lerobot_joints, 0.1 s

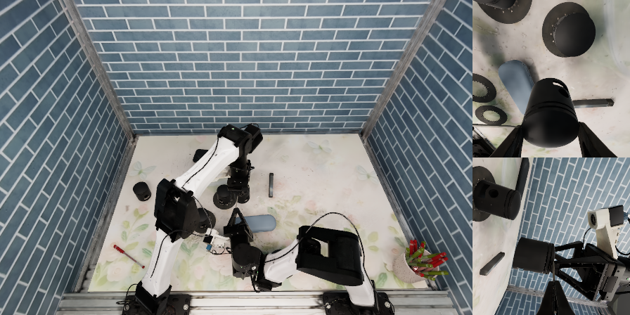R joints 77 119 48 71 72 -111, 249 59 149, 100 8 0, -3 33 94, 2. L joints -36 126 127 -88 4 -119, 339 43 164, 0 -8 -100, 99 -13 1, 56. Camera -130 62 889, 64 0 -77, -1 -100 0
{"right_j1.pos": 77.5, "right_j2.pos": 118.8, "right_j3.pos": 48.4, "right_j4.pos": 71.5, "right_j5.pos": 72.4, "right_j6.pos": -110.6, "right_grip.pos": 2, "left_j1.pos": -36.5, "left_j2.pos": 125.7, "left_j3.pos": 126.7, "left_j4.pos": -88.4, "left_j5.pos": 3.6, "left_j6.pos": -118.8, "left_grip.pos": 61}

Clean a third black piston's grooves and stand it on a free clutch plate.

{"right_j1.pos": 76.5, "right_j2.pos": 117.6, "right_j3.pos": 46.8, "right_j4.pos": 72.1, "right_j5.pos": 73.3, "right_j6.pos": -110.2, "right_grip.pos": 0, "left_j1.pos": -35.6, "left_j2.pos": 125.9, "left_j3.pos": 126.7, "left_j4.pos": -91.6, "left_j5.pos": 0.6, "left_j6.pos": -118.4, "left_grip.pos": 17}
